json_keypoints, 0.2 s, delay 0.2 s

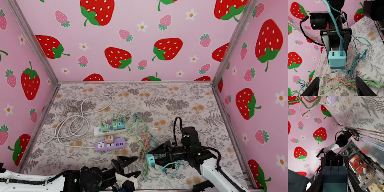R 138 -93 168, -7 98 -21, -67 -20 -71, 39. L 94 -23 192, 44 -88 -19, -65 -16 -74, 62. Camera -126 -54 887, 65 0 -76, -1 -100 0
{"right": {"points": [146.3, -210.1, 192.9, 158.1, -87.1, 188.8, 118.0, -99.0, 146.7]}, "left": {"points": [40.9, 82.3, 214.8, 67.4, -29.5, 161.3, 120.4, -16.2, 222.0]}}

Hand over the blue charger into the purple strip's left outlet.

{"right": {"points": [147.1, -212.3, 193.9, 149.5, -93.3, 175.8, 136.2, -96.9, 161.2]}, "left": {"points": [40.8, 82.3, 214.7, 66.4, -29.8, 161.0, 120.2, -16.5, 222.2]}}
